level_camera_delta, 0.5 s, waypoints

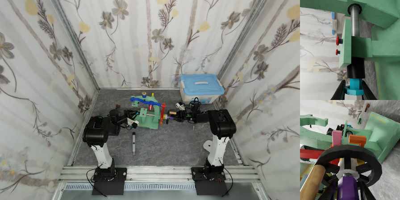R 168 792 482, -100 4 -3, 3 97 24, 37. L -105 789 514, 81 16 57, -4 98 -22, 24. Camera 897, 0 78 63, 100 0 0

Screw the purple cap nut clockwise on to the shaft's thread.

R518501496498501500499 L503500498500503500487
